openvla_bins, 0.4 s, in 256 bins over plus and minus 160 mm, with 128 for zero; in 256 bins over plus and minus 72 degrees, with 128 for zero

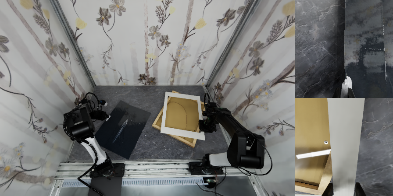R 391 232 848, 0 64 77, 98 15 -12, 24. L -323 149 961, 44 26 86, 88 7 -48, 9. Camera 880, 1 -64 -77

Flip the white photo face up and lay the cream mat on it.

128 128 128 128 128 128 54 127 132 133 128 129 128 0
